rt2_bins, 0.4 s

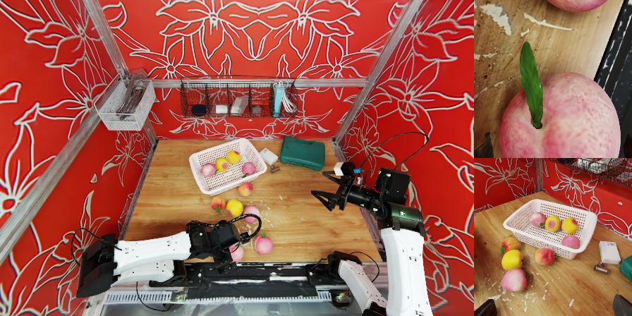R 212 -210 327, 60 74 -31, 78 -63 0, 88. L 70 104 53, 11 -33 -94, -94 -33 0, 98. Camera -132 74 869, 65 -1 -76, -1 -100 0

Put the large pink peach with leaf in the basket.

0 128 128 128 128 128 128 28 129 125 117 128 128 127 1
